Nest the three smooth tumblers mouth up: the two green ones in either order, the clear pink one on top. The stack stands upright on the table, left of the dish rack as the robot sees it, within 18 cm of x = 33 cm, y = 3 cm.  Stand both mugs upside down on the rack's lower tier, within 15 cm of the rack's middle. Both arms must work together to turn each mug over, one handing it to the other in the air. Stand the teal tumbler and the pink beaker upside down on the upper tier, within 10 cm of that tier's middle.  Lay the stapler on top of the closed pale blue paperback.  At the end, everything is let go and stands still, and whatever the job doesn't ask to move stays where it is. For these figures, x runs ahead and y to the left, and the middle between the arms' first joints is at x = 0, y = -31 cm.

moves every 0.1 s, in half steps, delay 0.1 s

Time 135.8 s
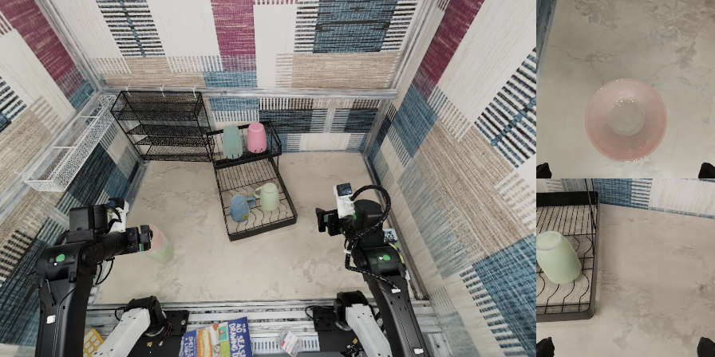C550 R545658346482550585598499521093 L397660322491582556599501515092

hold
hold
hold
hold
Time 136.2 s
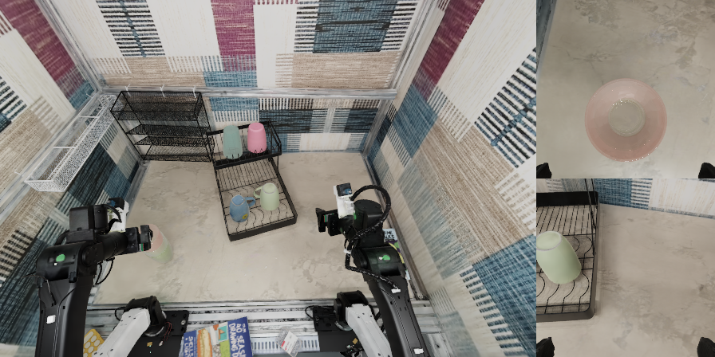C550 R545658346482550585598499521093 L397660322491582557599501515092

hold
hold
hold
hold
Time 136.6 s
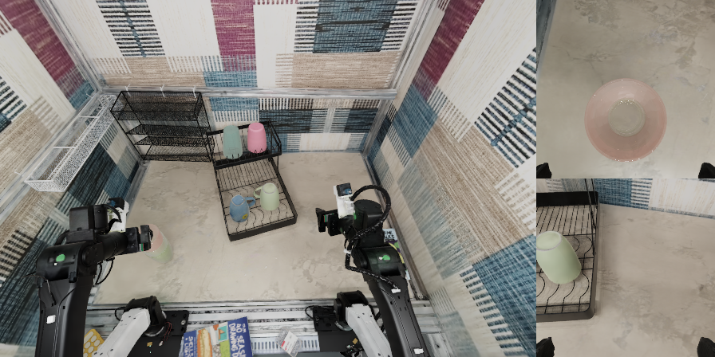C550 R545658346482550585598499521093 L397660322491582557599501515092

done
